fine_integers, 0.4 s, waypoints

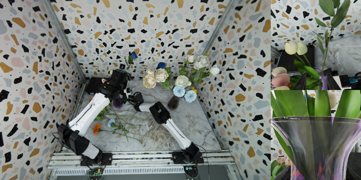R 433 199 149, 5 94 33, 100 -6 1, 75. L 415 151 353, 89 3 -45, -10 -97 -24, 28. Camera -130 61 881, 64 -2 -76, -2 -100 1
43286,19936,14885,-9844,-9402,-14012,7502,41522,15116,35264,-25309,3136,-15465,2824

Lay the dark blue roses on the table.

43262,19928,14887,-9830,-9405,-14017,6910,44419,12485,37225,-24451,5346,-16555,2775
